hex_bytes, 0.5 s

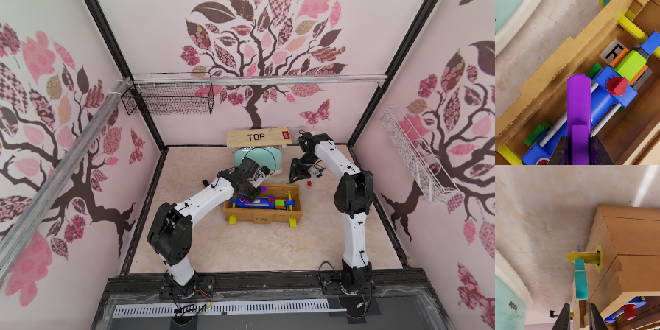R 202 771 546, -39 92 -9, 9 -6 -99, 17. L 28 746 456, 38 87 32, 66 -1 -75, 19. Camera 888, -1 77 64, 100 1 0

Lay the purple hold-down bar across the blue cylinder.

800800800800800800D367D68148557F27D781AFF1
